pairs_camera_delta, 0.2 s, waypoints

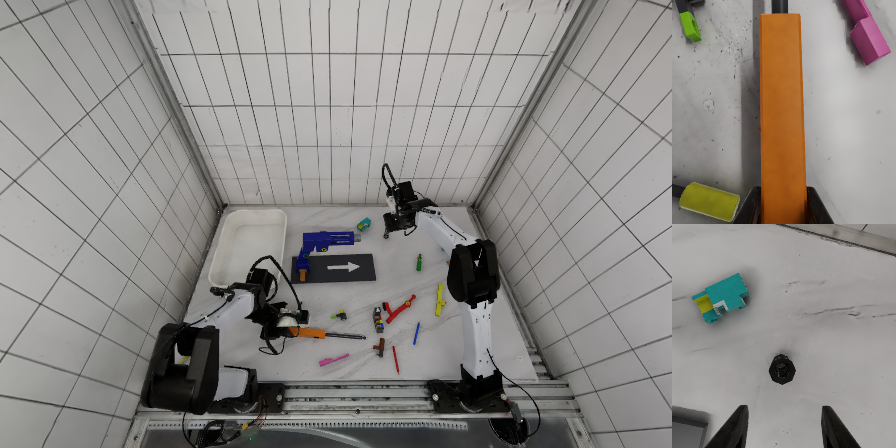R 214 -1 1022, -9 17 98, 97 -22 12, 44. L -138 327 833, 50 62 61, -10 74 -67, 22. Camera 893, 0 -65 -76

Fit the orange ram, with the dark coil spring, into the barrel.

R: position x=-8 y=-7 z=+3 rotation rx=-1.1 ry=-4.5 rz=-2.2 grip=+1 | L: position x=+0 y=+0 z=+0 rotation rx=-0.1 ry=-0.1 rz=-0.1 grip=-22
